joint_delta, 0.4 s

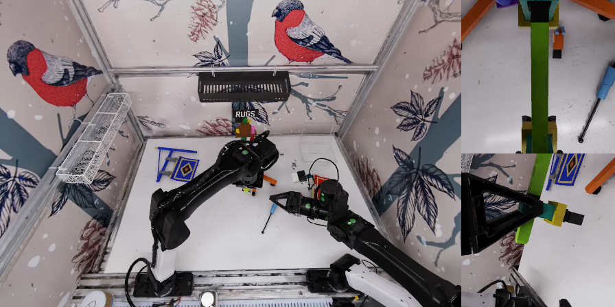R joints 27 47 29 -2 -35 54, 214 -86 229, 41 87 -28, 25 -40 -88, 26. L joints -51 111 114 -79 -12 -40, 289 2 221, 33 -5 -94, -16 -99 0, 17. Camera -126 65 876, 65 -1 -76, -2 -100 -1

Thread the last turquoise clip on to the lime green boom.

R500500500500500500499 L500500499491500500483
